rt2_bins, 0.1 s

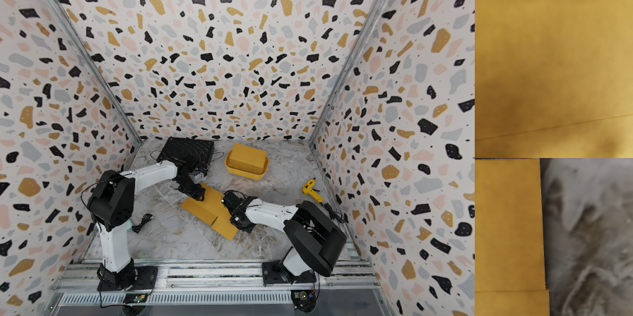R 186 -134 13, 11 2 -99, -55 -83 -8, 0. L 328 90 28, -7 -21 -98, -54 -82 21, 80. Camera -62 -91 791, 64 -3 -77, -3 -100 2

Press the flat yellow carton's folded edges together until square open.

0 127 127 128 131 126 128 255 128 127 136 123 131 128 42
